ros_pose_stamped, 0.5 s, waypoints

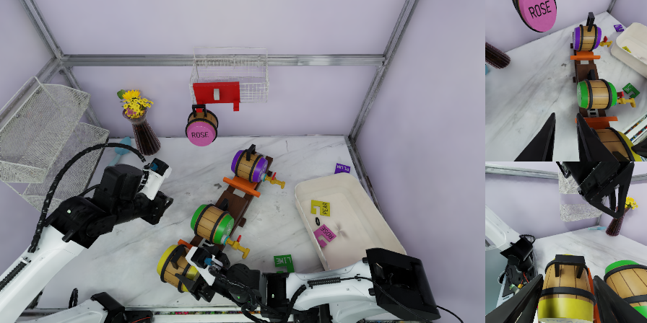R 104 78 204, 47 86 -19, 88 -48 0, 67. L 257 150 266, 60 -35 -72, -51 -86 0, 29. Camera -126 -55 884, 64 -1 -77, -2 -100 0
right_pose: {position: {x: 0.1041, y: 0.0780, z: 0.2039}, orientation: {x: -0.661, y: -0.395, z: -0.549, w: 0.325}}
right_gripper: {position: 0.0674}
left_pose: {position: {x: 0.2566, y: 0.1505, z: 0.2660}, orientation: {x: 0.893, y: -0.244, z: 0.364, w: 0.099}}
left_gripper: {position: 0.0294}

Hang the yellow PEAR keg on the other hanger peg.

right_pose: {position: {x: 0.1160, y: 0.0995, z: 0.2108}, orientation: {x: -0.661, y: -0.377, z: -0.548, w: 0.349}}
right_gripper: {position: 0.0677}
left_pose: {position: {x: 0.2569, y: 0.1503, z: 0.2663}, orientation: {x: 0.893, y: -0.244, z: 0.365, w: 0.099}}
left_gripper: {position: 0.0299}
